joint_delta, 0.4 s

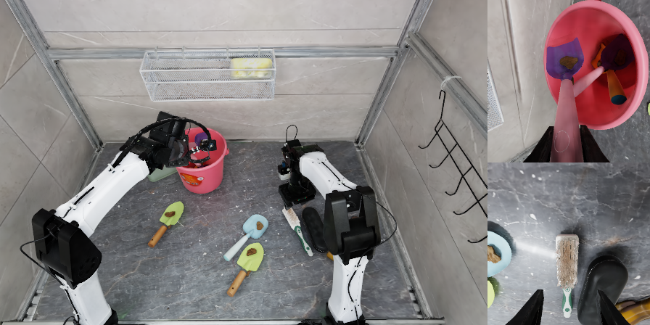R joints 12 115 93 -68 1 -9, 373 -231 86, 0 -1 -100, 34 -94 1, 47. L joints -26 105 103 -43 -18 67, 474 127 261, 73 -3 -68, -68 -9 -73, 24. Camera -129 -64 888, 65 0 -76, -1 -100 -1

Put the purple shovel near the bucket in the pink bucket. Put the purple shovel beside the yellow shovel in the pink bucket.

R506507491510493513501 L500672688334509525476
